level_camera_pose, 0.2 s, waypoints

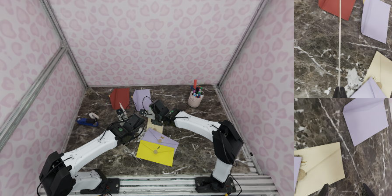R 48 761 480, -22 78 58, 26 -53 81, 41. L -112 731 393, -12 74 67, 90 -20 38, 2. Camera 890, 0 77 63, 100 0 0
R512690370478578558526447581041 L472683348488574567590480538002

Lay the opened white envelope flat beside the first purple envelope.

R511691369477578558525447581041 L473679350488569571589476538000
